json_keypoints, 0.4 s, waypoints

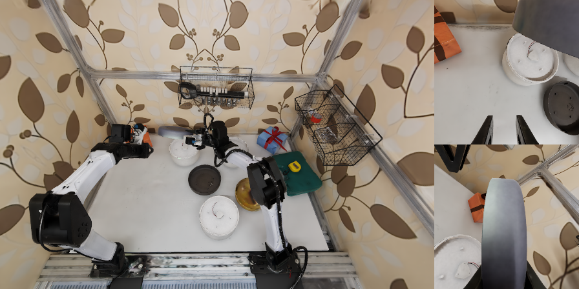R 499 60 241, 43 89 -14, 58 -16 80, 36. L 430 241 209, 62 -27 -74, -20 -96 19, 26. Camera -117 -52 863, 66 -3 -75, -3 -100 2
{"right": {"points": [446.8, -46.9, 257.9, 482.9, 64.1, 218.6, 515.1, 55.5, 263.0]}, "left": {"points": [355.4, 273.2, 297.4, 425.3, 218.6, 213.4, 434.5, 262.9, 204.8]}}

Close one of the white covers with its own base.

{"right": {"points": [451.4, -52.0, 181.3, 520.2, 44.5, 153.8, 519.6, 47.9, 193.7]}, "left": {"points": [490.6, 290.4, 263.0, 547.0, 206.7, 196.7, 547.6, 227.1, 177.3]}}
